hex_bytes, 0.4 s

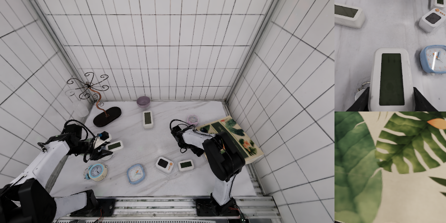R 207 752 369, 67 69 28, 50 -14 -86, 92. L -314 664 303, 64 71 28, 42 -1 -91, 54. Camera 800, 0 76 65, 100 0 0

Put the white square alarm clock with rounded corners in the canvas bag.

7FA7FA7F88047F48030019418E99AE81782C7B977E
